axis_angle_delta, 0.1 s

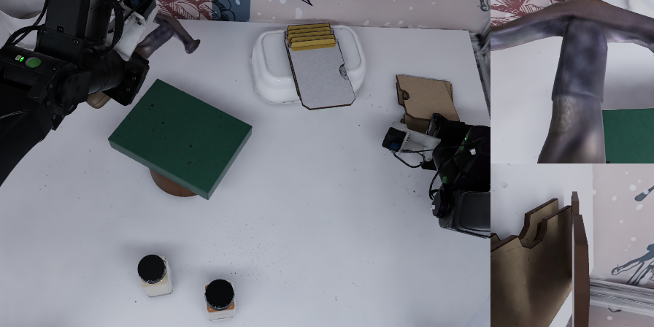R 480 -390 73, 94 -6 -35, 34 -6 94, 5. L 455 160 247, 68 -19 -71, -47 -85 -22, 31. Camera -12 4 833, 45 -3 -89, 1 -100 4

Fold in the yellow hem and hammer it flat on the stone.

right position: 0.2 -0.6 -1.2; rotation: -0.59 -0.67 -0.46 3.3; gripper: 0.0
left gripper: 0.1
